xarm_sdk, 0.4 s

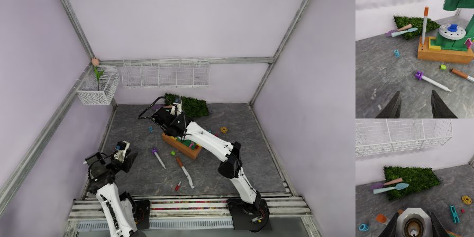R 410 43 297, 89 -25 -38, -27 -96 0, 38. L 222 287 200, 78 -46 -42, -50 -87 1, 38. Camera -113 59 888, 63 -1 -78, -2 -100 0
right.set_servo_cartesian([410.1, 42.6, 296.7, -179.4, -67.6, -16.1])
right.set_gripper_position(354)
left.set_servo_cartesian([222.1, 286.9, 199.7, 178.3, -64.9, -28.3])
left.set_gripper_position(358)

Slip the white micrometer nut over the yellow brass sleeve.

right.set_servo_cartesian([410.2, 42.3, 297.3, -179.6, -67.9, -16.1])
right.set_gripper_position(618)
left.set_servo_cartesian([222.1, 287.1, 199.8, 178.4, -64.9, -28.3])
left.set_gripper_position(366)
